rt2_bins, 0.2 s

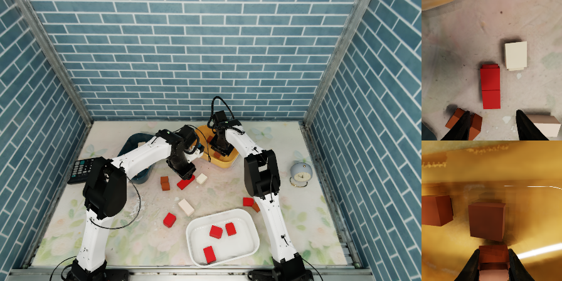R 528 -108 29, 27 12 -96, -49 -84 -24, 31. L 376 38 81, 11 -12 -99, -71 -71 0, 53. Camera -133 -62 901, 64 -1 -77, 0 -100 1

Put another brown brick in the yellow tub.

0 128 128 128 128 128 128 213 128 128 129 127 128 128 109
